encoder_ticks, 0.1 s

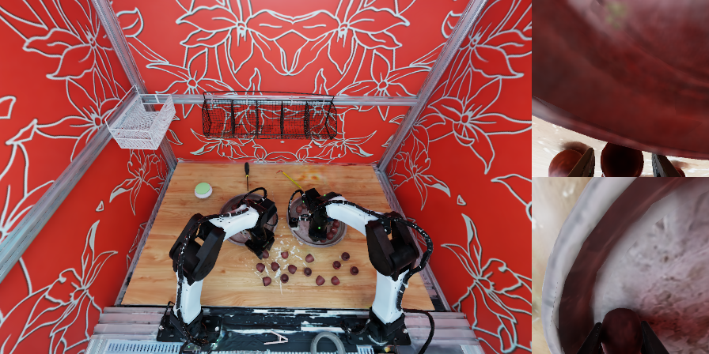R joints 26 114 79 -56 1 -52, 323 -147 22, -1 -1 -100, 98 -21 0, 29. L joints -34 114 77 -57 16 -82, 251 66 22, -20 -20 -96, 74 -67 -2, 47. Camera -92 60 861, 66 0 -75, 1 -100 1
2346,3342,2952,1416,2056,1459,29,1657,3341,2924,1402,2228,1110,47

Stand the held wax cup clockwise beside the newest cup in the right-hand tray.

2347,3341,2951,1412,2058,1460,25,1657,3341,2924,1402,2228,1110,44
